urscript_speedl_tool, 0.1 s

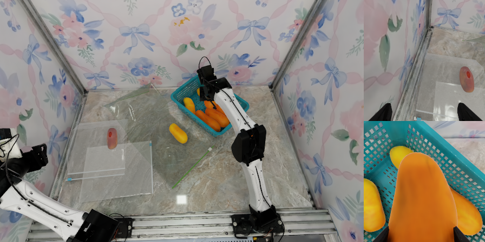R 140 755 650, 14 81 57, 99 -13 -7, 59. L -504 600 281, -23 54 81, 96 -1 28, 74. Camera 918, -1 84 55, 100 1 0

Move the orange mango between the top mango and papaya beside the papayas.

speedl(in_tool([-0.025, 0.071, -0.025, -0.24, -0.14, 0.67]), a=5) # right
rq_move(104) # right
speedl(in_tool([0.000, 0.000, 0.000, 0.00, 0.00, 0.00]), a=5) # left
rq_move(50) # left
